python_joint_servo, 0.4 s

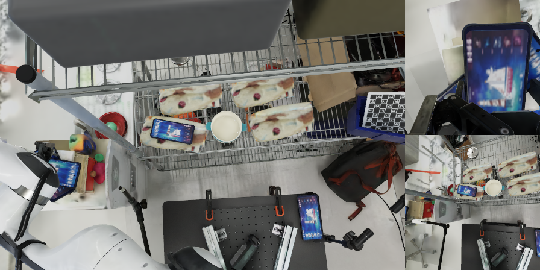R joints 59 38 -5 -69 4 110 155, 424 621 342, 2 7 -100, 98 -19 0, 88. Camera 339 165 1311, 19 0 -98, -1 -100 0
arm.servo_j([1.026, 0.658, -0.088, -1.205, 0.072, 1.912, 2.703])
arm.gripper.move(0.088)

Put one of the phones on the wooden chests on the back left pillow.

arm.servo_j([1.030, 0.636, -0.094, -1.239, 0.075, 1.922, 2.701])
